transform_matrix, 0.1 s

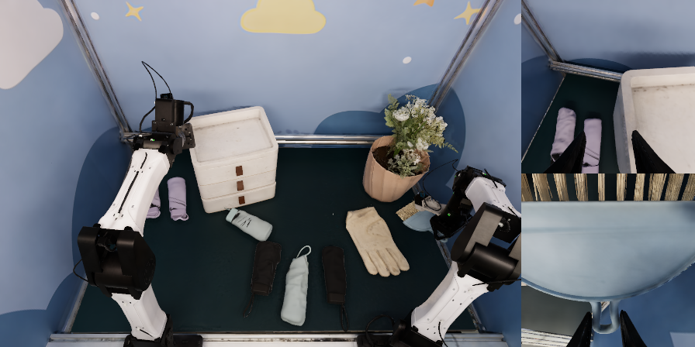R 304 -512 87, -8 -11 -99, 50 -86 5, 27. L 507 300 308, 78 18 -59, 22 -98 0, 46. Camera -116 64 885, 64 -1 -77, 0 -100 1
right matrix: 0.860 0.504 -0.080 0.304 0.495 -0.862 -0.108 -0.512 -0.124 0.053 -0.991 0.087; gripper: 0.027
left matrix: 0.581 0.222 0.783 0.507 0.128 -0.975 0.181 0.300 0.804 -0.005 -0.595 0.308; gripper: 0.046

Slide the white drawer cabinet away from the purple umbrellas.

right matrix: 0.860 0.504 -0.080 0.304 0.495 -0.862 -0.108 -0.512 -0.124 0.054 -0.991 0.088; gripper: 0.000
left matrix: 0.552 0.270 0.789 0.510 0.149 -0.963 0.225 0.284 0.820 -0.006 -0.572 0.312; gripper: 0.045
